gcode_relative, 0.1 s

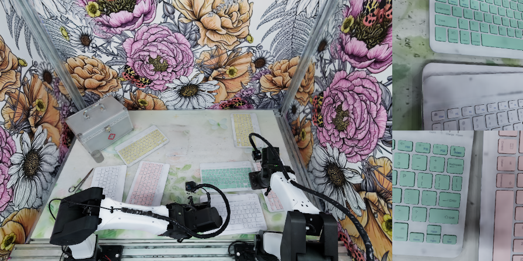R 260 -325 67, 37 0 -93, 13 -99 6, 40. L 149 -95 79, 61 -32 -73, -2 -92 39, 41. Camera -147 -66 877, 65 0 -76, -1 -100 0

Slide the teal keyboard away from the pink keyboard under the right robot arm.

T1 G91 G1 X5.8 Y0.5 Z-2.5 A-1.2 B-0.2 C0.2 S39.7
T2 G91 G1 X0.0 Y0.0 Z0.0 A0.0 B0.0 C0.0 S40.4
